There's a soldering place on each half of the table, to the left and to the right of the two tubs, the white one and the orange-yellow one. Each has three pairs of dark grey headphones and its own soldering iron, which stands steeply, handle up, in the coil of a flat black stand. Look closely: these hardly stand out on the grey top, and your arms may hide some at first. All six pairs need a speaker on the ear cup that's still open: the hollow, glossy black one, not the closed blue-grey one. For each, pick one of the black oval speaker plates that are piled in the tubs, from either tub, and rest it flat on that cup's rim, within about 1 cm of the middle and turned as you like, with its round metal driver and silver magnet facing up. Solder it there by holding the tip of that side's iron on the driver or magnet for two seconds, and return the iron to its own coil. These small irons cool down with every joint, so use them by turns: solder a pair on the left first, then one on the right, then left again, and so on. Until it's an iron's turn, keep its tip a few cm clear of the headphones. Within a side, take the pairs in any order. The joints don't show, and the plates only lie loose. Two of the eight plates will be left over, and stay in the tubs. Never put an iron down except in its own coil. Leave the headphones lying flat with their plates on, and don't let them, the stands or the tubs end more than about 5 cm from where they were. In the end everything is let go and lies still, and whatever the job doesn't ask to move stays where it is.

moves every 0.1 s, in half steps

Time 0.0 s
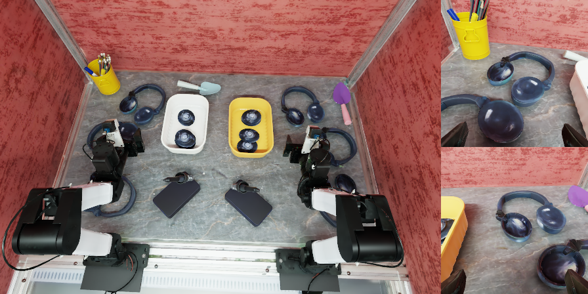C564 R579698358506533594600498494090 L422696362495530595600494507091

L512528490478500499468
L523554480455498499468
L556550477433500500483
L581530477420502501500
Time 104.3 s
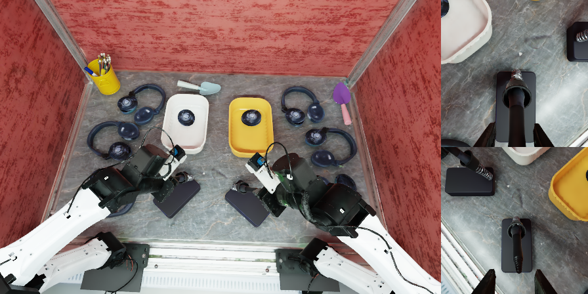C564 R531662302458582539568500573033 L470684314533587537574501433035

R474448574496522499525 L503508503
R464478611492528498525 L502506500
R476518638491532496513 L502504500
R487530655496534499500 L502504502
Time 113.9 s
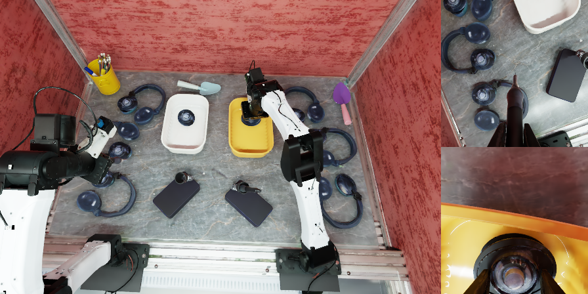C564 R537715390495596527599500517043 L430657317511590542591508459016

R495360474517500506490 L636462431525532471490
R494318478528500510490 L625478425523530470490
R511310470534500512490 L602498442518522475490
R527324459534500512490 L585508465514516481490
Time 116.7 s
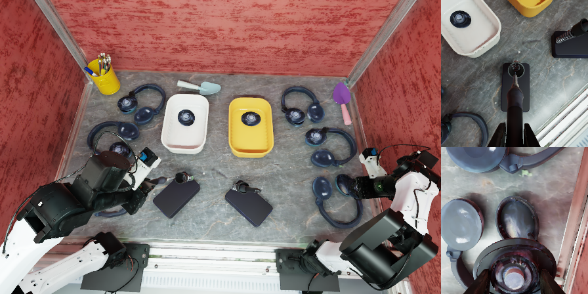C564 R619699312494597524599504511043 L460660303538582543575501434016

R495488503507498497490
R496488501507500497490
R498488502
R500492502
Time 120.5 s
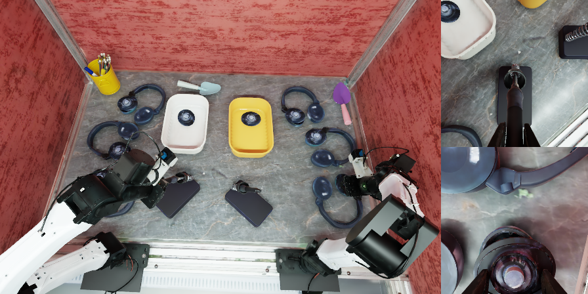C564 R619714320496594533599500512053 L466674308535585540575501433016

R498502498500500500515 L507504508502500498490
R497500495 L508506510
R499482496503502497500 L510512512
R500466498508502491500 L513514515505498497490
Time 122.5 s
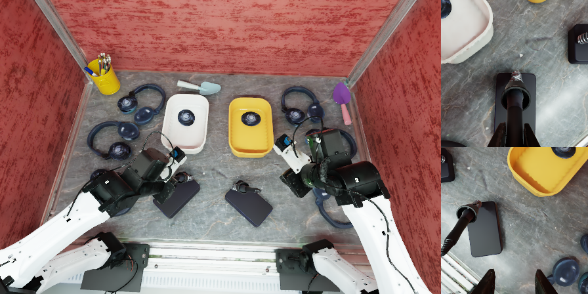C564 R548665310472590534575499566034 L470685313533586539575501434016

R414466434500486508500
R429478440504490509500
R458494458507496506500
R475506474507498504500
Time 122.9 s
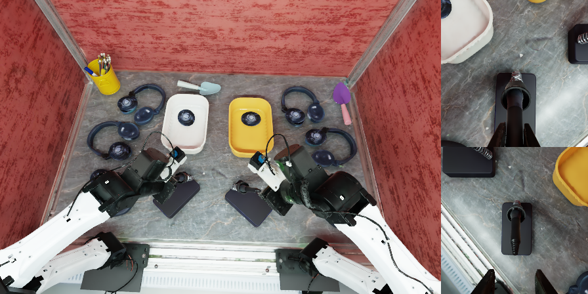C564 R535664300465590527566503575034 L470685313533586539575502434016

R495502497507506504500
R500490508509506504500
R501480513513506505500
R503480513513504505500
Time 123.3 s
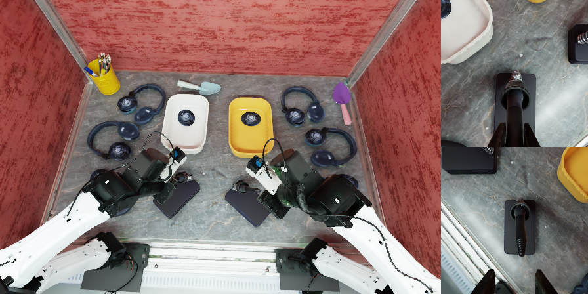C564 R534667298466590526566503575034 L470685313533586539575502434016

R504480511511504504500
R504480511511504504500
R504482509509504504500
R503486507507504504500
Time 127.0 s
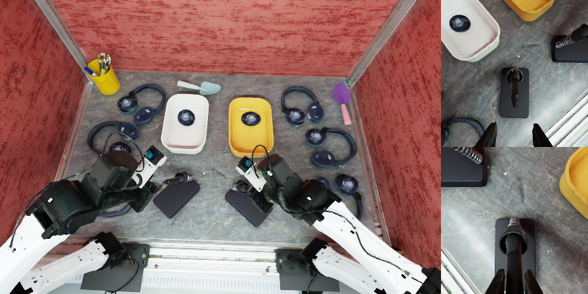C564 R528683306462587532567501574016 L463661304538581545575501434033

R524478473 L497506497
R537462461 L498504500
R550440447500502500490
R560424439502502500490
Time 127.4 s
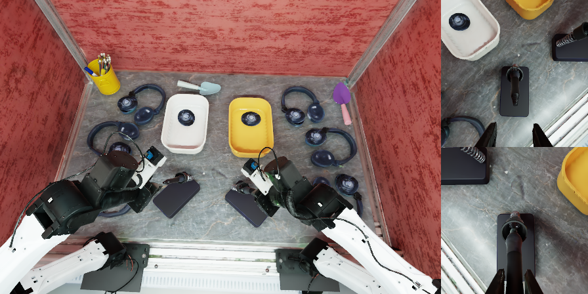C564 R532678302461586534567502574016 L463661304537582544575501434033

R563416438504502501490
R563414438504500501490
R561414444502500498490
R562412448502500498490
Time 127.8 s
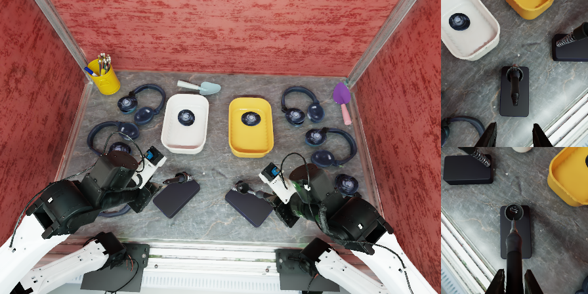C564 R539666296459583537569501573016 L463661304537582544575501434033

R574420471501512494490
R584430491500520490490
R608460523497538485490
R621486547492548480490
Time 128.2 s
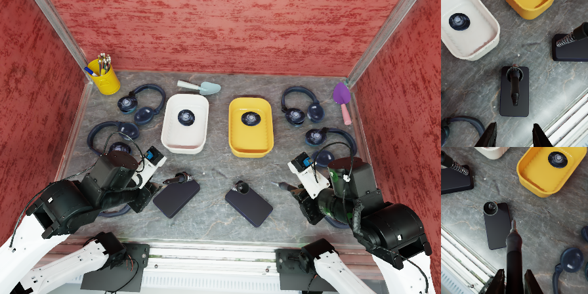C564 R555653298470583547583498556016 L463661304537582544575501434033

R637514556486554479490
R641524559484554480490
R646526552485550483490
R647526548485546483490
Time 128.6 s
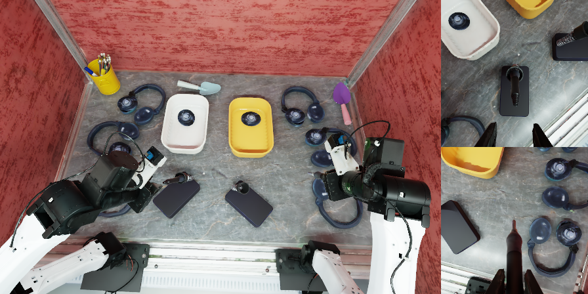C564 R579660308494591542598497522016 L463662304537582544575501434033

R653526541485542483490
R658528536483538484490
R652526527484532488490
R642524523484528490490
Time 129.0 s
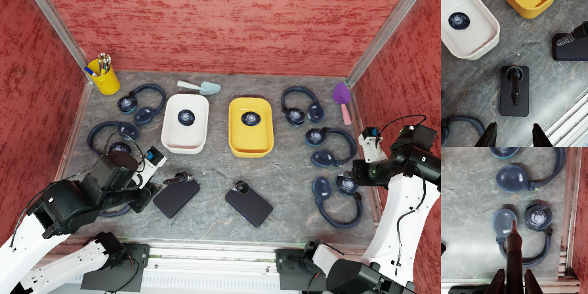C564 R604669313504596529600497497016 L463662304537582544575501434033

R608528519483518494490
R583530516482510498490
R549526511484504501490
R529520506487500501490
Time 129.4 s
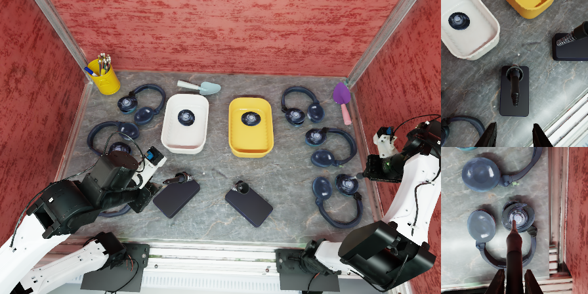C564 R616677316503598518599499489016 L463662304537582544575501434033

R516504503494498499490
R510492500
R507486497
R507484497
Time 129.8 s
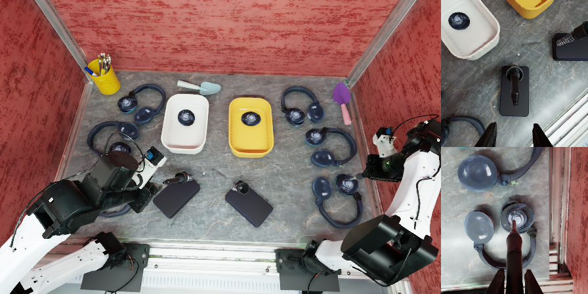C564 R617678317502599517599499489016 L463662304537582544575501434033

R505484497
R505488495
R500494492
R498498491
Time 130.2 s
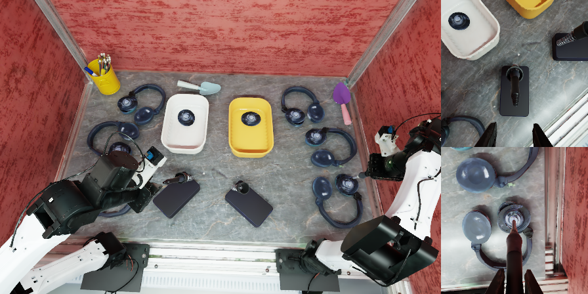C564 R618677317504598517599498490016 L463662304537582544575501434033

R497498495
hold
hold
hold
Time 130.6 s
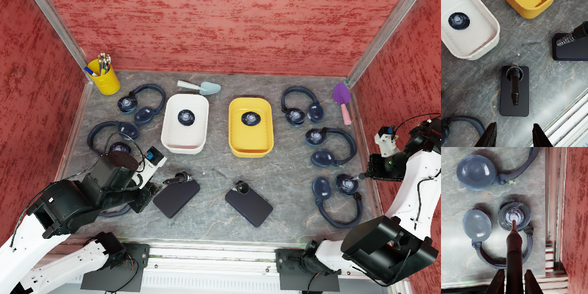C564 R618676316504599516599498490016 L463662304537582544575501434033

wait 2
R502504502498500502490
R502508502
R503514503495500503490
R503522503493500505490
R503528503492500507490
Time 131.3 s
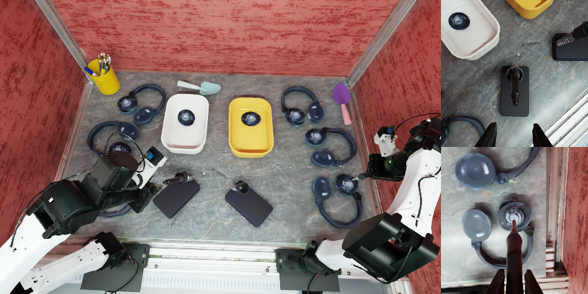C564 R618678316502599514600499490016 L463662304537582544575501434033

R503530503490500508490
R503528503492500507490
R503524503492500507490
R502516500495500505490
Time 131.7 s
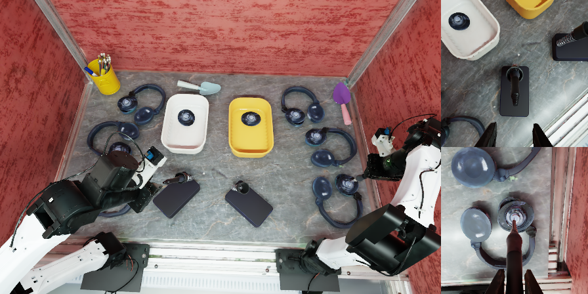C564 R619681317500599511600502490016 L463662304537582544575501434033

R502512500
R500514500
R500512500
R500512500
R500512500
R500512500
R500512500
R500512500
R500512500
R500512500
R500512500
R500512500
R500512500
R500512500
R500510500
R500510500
R500512500
R500512500
R500512500
R500510500
R498512500
R500512500
R500510500
R498512500
R498512500
R500512500
R500510500
R498506498500500500490
R497500497
R493482492508500493490
R490462488515500489490
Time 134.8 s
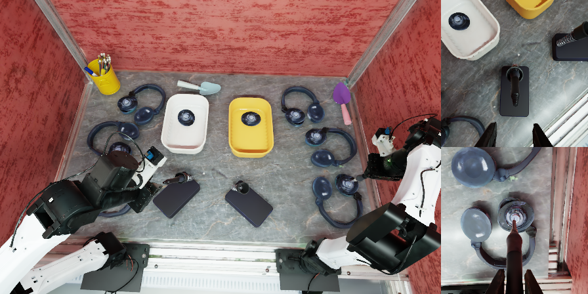C564 R619681317499599511599502490016 L463662304537582544575501434033

R483434482523500480490
R478406477532500474490
R463394482536496473490
R446400484536492477490
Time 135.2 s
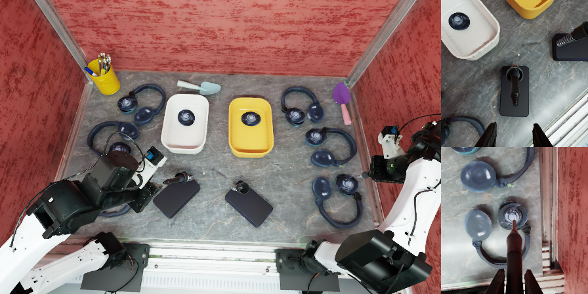C564 R616669314510596525599492491016 L463662304537582544575501434033

R415418496530482486490
R386432506526474493490
R357442510522464503490
R341446507521460507490
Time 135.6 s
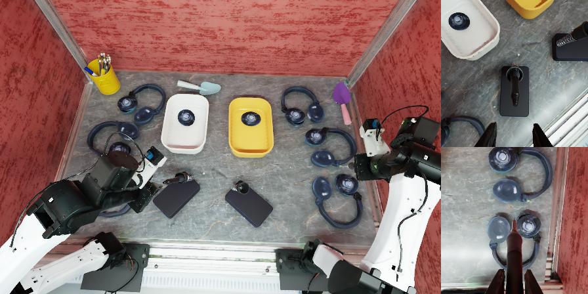C564 R598660316508593537599488508016 L463662304537582544575501434033

R334446491522458511490
R335440477524458513490
R344436456525458518490
R348434445524456520490
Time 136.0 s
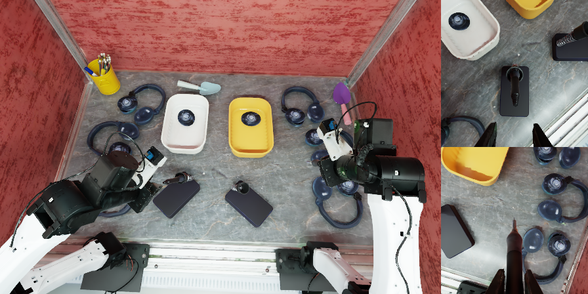C564 R571654314492590543592491537016 L463662304537582544575501434033

R358446428524454522490
R365456416521454525490
R386480414517458524490
R402504422513464523490
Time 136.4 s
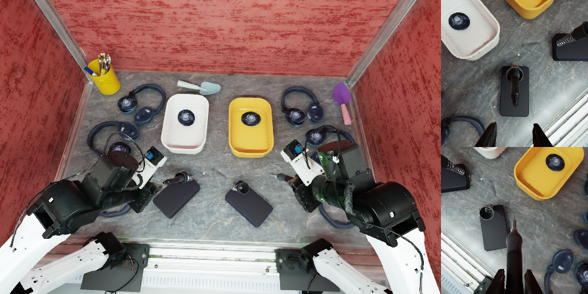C564 R550650302471585544578495562016 L463662304537582544575501434033

R429522452508476518490
R443526478509486514490
R465518503510498512490
R475516513509502508490
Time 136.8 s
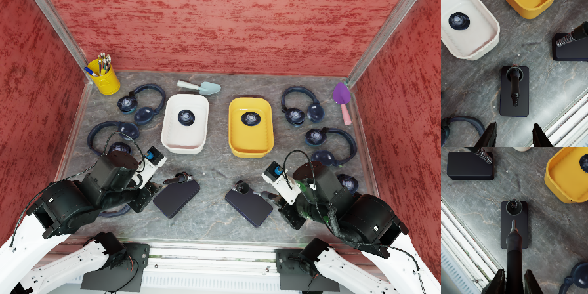C564 R540659293463586536567498574016 L463662304537582544575501434033

R486498517510506510490
R489488514510504510490
R490482510510504510490
R492482509510502510490
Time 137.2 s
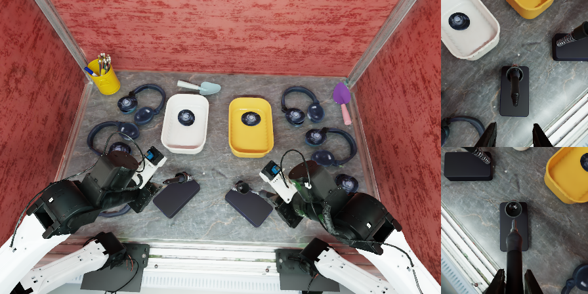C564 R540660294463586536568498573016 L463662304537582544575501434033

R494482507510502510490
R494482507510502510490
R495486505509502508490
R497488503507502506490
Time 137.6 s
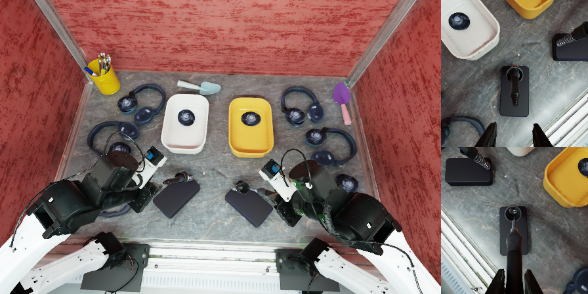C564 R539659295462584538569498573016 L463662304537582544575501434033

R500492500
hold
hold
hold
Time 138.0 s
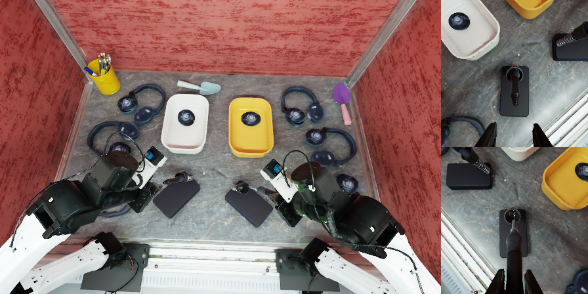C564 R539658296461583540569498572016 L463662304537582544575501434033

hold
R498504502
R495506505
R490516510
R485522513
R483530515498498500490
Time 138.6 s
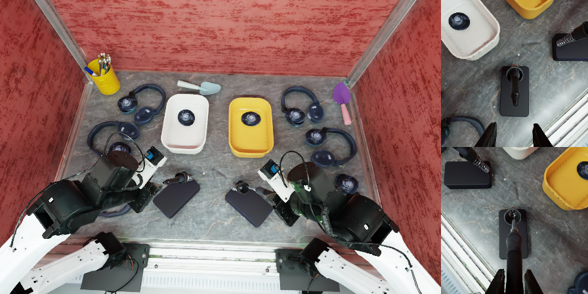C564 R538661296461583540569498572016 L463662304537582544575501434033

R482532517498498500490
R482530517498498500490
R483530515497498497490
R483524513
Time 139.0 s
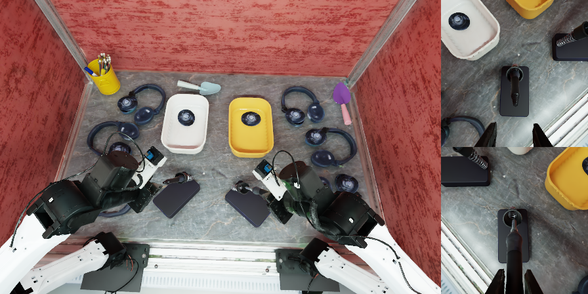C564 R536667298462584538569498573016 L463662304537582544575501434033

R483520511
R485518511498500500490
R487514512
R489514512498500500490
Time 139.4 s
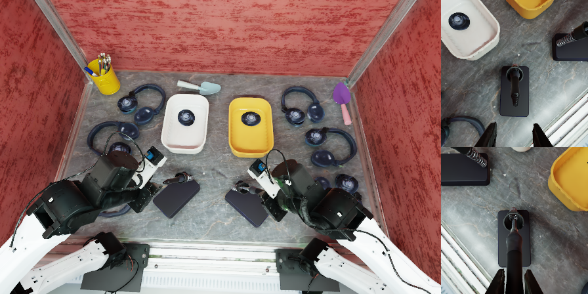C564 R534670300463585537568498573016 L463662304537582544575501434033

R490516510
R492516507497500497490
R493514505
R495508503
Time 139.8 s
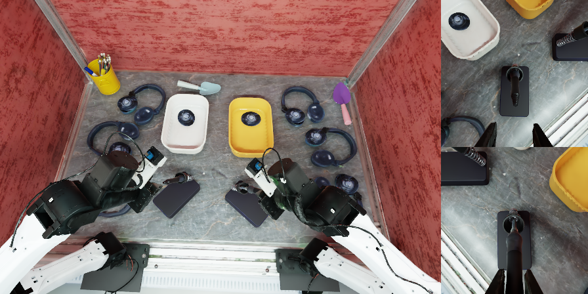C564 R533672301464586536569498573016 L463662304537582544575501434033

R498506502
hold
hold
hold
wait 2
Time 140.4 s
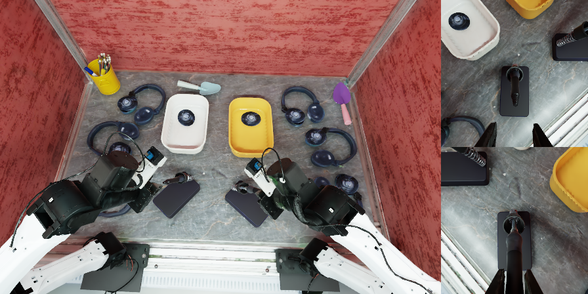C564 R532672301464586536569498573016 L463662304537582544575501434033

hold
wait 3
R500500502
R497502503498498500490
R492504507
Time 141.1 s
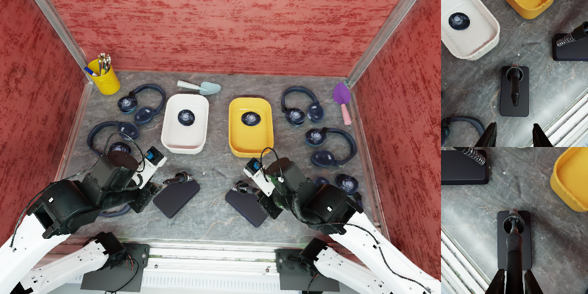C564 R532673301465587535569498573016 L463662304537582544575501434033

R490504510
R485508513500496502490
R482512519
R479520520500496502490
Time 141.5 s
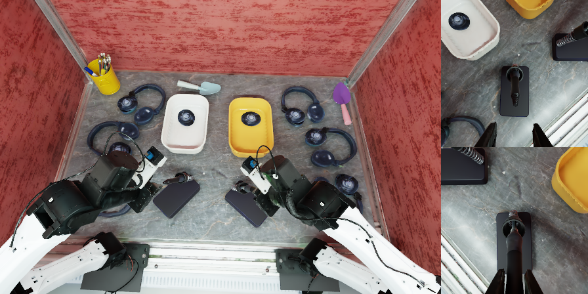C564 R531675303466587534568498573016 L463662304537582544575501434033

R477524520498496500490
R480524518
R483524515498498500490
R488518510
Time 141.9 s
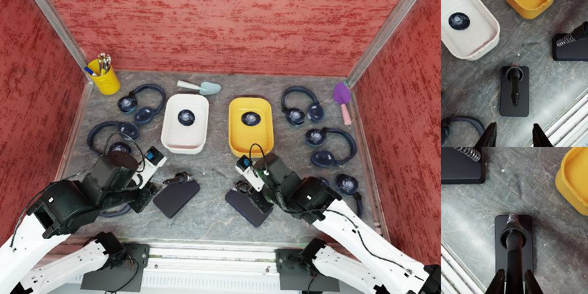C564 R528680305467589532568499573016 L463662304537582544575501434033

R490512506498498500490
R495504505
R495500503
R498498502
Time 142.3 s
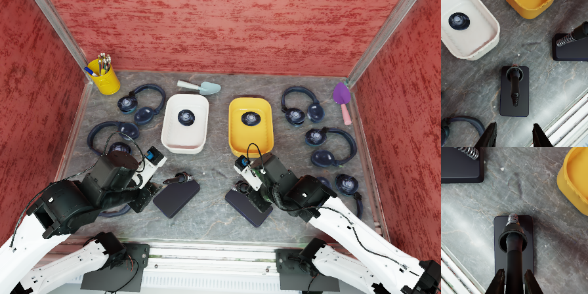C564 R528682306468589531568499573016 L463662304537582544575501434033

R498496502
R498496500
R498496500
R498496500
R498496500
R498496500
R498496500
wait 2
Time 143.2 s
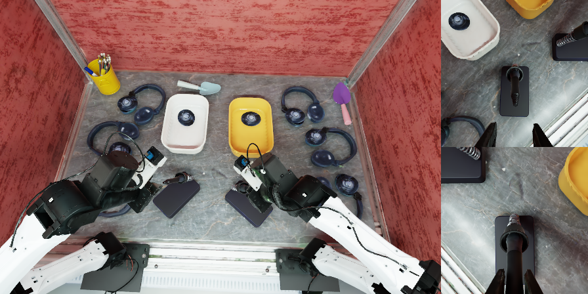C564 R528682306467589531568499574016 L463662304537582544575501434033

hold
R500498502502500502519
R500498502502500502519
R498498502502500502516
hold
